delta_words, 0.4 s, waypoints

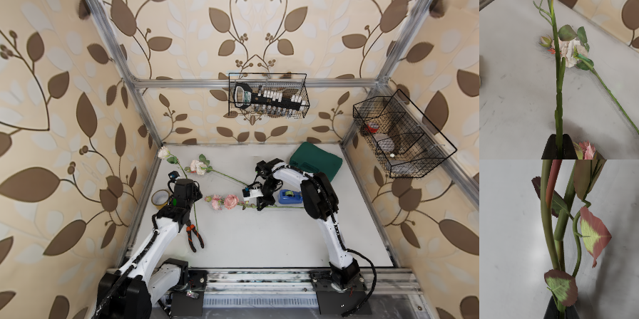R 85 882 426, -33 85 -41, -19 37 91, 3. L -219 739 447, -9 61 78, 87 -34 37, 2. Camera 905, -1 77 64, 100 1 0

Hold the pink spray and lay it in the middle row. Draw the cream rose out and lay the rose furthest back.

R down 5 near 8 tipnear 3 close 3 L right 0 close 2
